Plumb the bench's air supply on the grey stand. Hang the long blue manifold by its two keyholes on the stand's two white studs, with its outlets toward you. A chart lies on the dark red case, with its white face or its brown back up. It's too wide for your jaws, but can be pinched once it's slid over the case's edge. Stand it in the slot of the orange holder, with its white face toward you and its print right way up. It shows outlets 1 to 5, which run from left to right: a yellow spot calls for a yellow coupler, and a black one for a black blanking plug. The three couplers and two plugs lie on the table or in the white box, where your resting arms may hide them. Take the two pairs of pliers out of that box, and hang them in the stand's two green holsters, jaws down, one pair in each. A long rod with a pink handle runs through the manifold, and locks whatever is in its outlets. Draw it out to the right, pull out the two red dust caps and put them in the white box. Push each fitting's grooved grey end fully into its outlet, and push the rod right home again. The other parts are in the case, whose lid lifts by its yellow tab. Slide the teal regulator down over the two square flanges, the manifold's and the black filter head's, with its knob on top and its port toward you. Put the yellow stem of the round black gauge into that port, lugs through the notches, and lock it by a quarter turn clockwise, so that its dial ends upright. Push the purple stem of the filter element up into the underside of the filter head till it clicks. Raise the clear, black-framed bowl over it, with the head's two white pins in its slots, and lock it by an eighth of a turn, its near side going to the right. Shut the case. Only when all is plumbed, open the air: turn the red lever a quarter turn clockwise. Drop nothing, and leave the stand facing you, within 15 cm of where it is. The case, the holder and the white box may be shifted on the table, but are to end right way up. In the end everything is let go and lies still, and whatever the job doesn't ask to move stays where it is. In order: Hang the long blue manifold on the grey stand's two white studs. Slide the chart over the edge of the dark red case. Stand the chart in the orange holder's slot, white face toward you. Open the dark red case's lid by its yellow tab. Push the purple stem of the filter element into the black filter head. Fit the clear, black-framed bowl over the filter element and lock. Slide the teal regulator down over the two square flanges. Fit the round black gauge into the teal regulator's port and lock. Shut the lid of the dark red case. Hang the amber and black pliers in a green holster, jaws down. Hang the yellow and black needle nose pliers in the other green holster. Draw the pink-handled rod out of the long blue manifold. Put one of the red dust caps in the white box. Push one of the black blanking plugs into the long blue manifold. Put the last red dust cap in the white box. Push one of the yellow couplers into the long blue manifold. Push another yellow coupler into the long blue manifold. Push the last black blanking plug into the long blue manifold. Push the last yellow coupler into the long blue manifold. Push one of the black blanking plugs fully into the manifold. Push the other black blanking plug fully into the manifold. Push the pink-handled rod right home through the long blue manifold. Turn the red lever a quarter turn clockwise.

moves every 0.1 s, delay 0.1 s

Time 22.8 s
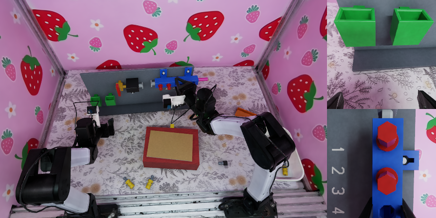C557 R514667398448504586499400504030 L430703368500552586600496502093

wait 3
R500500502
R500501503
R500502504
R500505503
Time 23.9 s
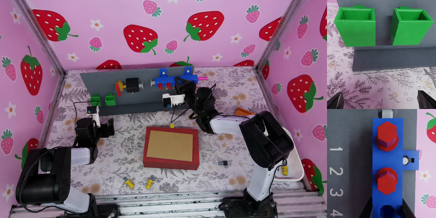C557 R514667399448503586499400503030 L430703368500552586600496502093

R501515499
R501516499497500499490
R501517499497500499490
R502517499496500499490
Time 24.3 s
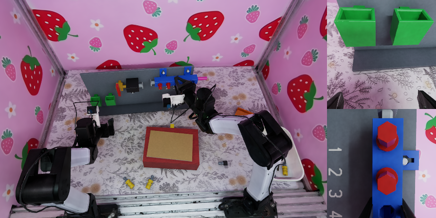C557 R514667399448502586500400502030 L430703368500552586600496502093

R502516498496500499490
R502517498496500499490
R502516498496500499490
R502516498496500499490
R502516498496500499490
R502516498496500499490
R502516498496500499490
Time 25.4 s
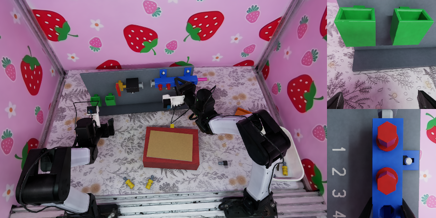C557 R514669399448502585500400502030 L430703368500552586600496502093

R501509499497500499490
R500508499497500499490
R500503499
R500503499
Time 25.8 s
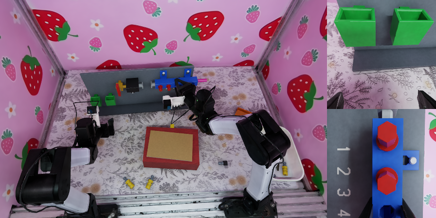C557 R514670399448504585500400504030 L430703368500552586600496502093

R500503499
R500503499
R500503499
R500503499
R500503499
R500503499
R500503499
R500503499
R500503500499500499523
R500503500499500499523
R500502500499500499520
R500495500
R500491501503500501500
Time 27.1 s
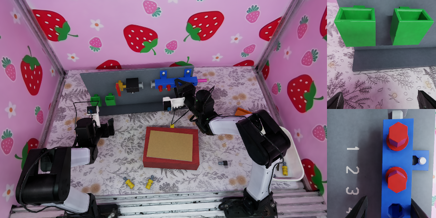C557 R514673398448508585498400507051 L430703368500552586600496502093

R499492501503500501500
R499492501503500501500
R499492501
R500492501
R500492501
R500492501
R500493501
R499494501
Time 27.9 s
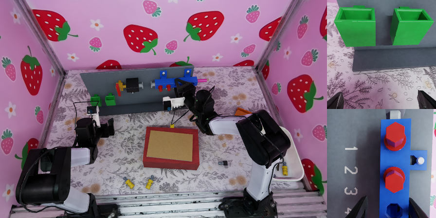C557 R514672398448506585498400506051 L430703368500552586600496502093

R499496501
R499497501
R500497501
R500498501
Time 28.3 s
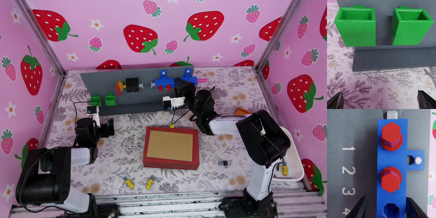C557 R514672399448505585498400505051 L430703368500552586600496502093

R500498501
R499498500
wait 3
R503500497 L502500497498502496500
R505499493 L503499495496503493500
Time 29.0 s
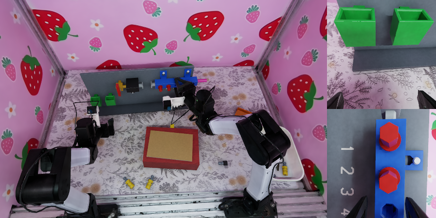C557 R514671399448505585499400505051 L430703368501552586600495502093

R510499483 L510497488492508484500
R515499473 L514492483489510476500
R519500462497501499500 L519489479486514468500
R519499457495502499500 L526491476483517464500
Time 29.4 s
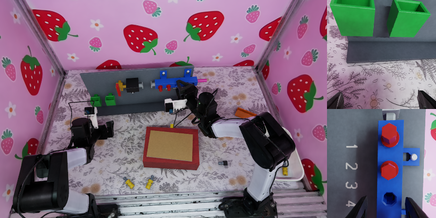C557 R518671393448506585498400506051 L431702365515557581598478497093

R516502457489505497500 L530495470480519461500
R512510458482507495500 L534496466478520459500
R509520460476509493500 L535493464478520458500
R512531461471510491500 L535492464478520457500
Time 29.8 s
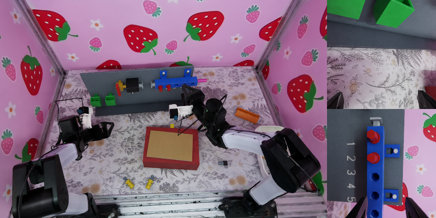C557 R521664382451508587499400509051 L436700359543559568586449490093

R515541463468512489500 L535492461478520457493
R516543464467512488500 L534490459479520458493
R516537465468513488500 L533485459481518461481
R516531465469513488500 L532482460484516463485
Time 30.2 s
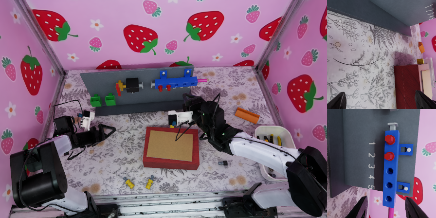C557 R522668370460535585493407535051 L444700349576548544556417494080

R518528464469514488500 L531480461486513467473
R519529463469514488500 L528479463488511471480
R521530462468514487500 L527480469490508475474
R522530461467514487500 L527480475492506479484
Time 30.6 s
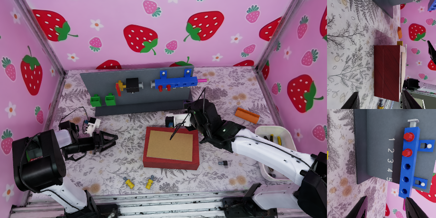C557 R523669362471556577492418557051 L451699340590532529533406500046

R523531460465515485500 L528483482494504483484
R523535458463515484500 L531487486495503485492
R525536454461515482507 L526490492495501488495
R526535451459516482507 L520488501498499491500
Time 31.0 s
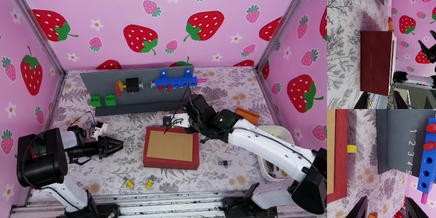C557 R525670355485577562494437577054 L461698334595523522523403503030

R527532447457516482510 L510487506500498493500
R528530443455517482507 L505488505500498494500
R532531439454517481509 L502490503499499495500
R535530436454517481506 L502491499499500495500
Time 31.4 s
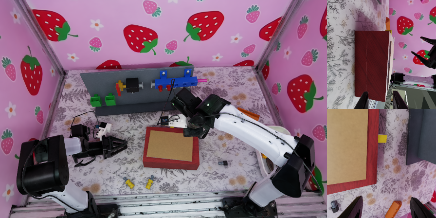C557 R527676346501594533501467594067 L462697336594522525522402503030

R535535444462513484500 L503491497499501495500
R533538453471510487500 L503492496499501495500
R527532465480506490500 L503493496499501496500
R522528472485504491500 L502495496499501497500
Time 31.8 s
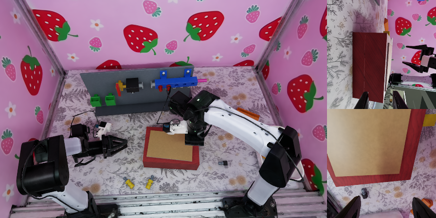C557 R533685337511599508508491599069 L462696337595519524519402503030

R515517480490502494500 L502497497
R513512484492502494500 L501499498
R512509485492502494500
R513508485492502494500
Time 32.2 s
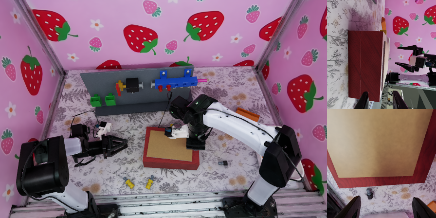C557 R533687336512599506508493599069 L463695336596518524517402504030

R513508485492502494500
R513508485492501494500
R512507486492501494500
R511505488493501495500
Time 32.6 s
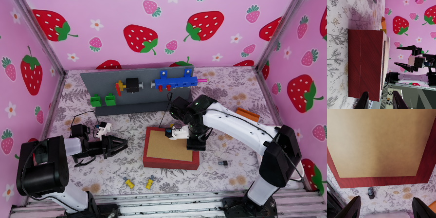C557 R535688334514599503509495599069 L463695336596518524517402504030

R507503492495501496500
R505502495497500498500
R502501498
hold
